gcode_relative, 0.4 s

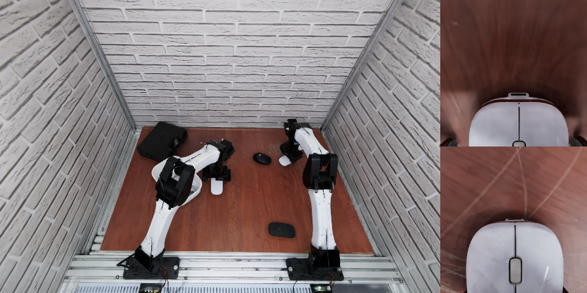R 512 -320 18, 5 -16 -99, -90 -44 2, 56. L 370 71 16, -3 1 -100, 1 -100 -1, 87. Camera -118 60 881, 63 -1 -77, 0 -100 1

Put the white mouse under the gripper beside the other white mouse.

T1 G91 G1 X0.1 Y0.7 Z23.9 A0.0 B-1.3 C2.7 S49.2
T2 G91 G1 X-0.2 Y0.3 Z24.7 A0.0 B-0.2 C0.0 S86.9
